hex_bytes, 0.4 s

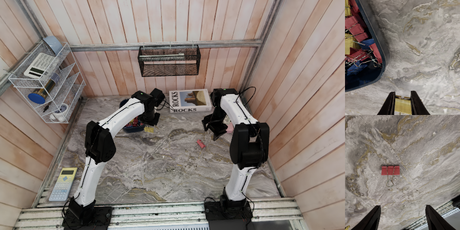R 180 720 467, -14 98 -11, 53 -2 -85, 62. L -138 744 557, -9 96 25, 96 16 -24, 20. Camera 857, -1 77 64, 100 2 0

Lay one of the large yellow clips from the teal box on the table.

8008008008008008004BF75BAC282F74383F9FFEB8
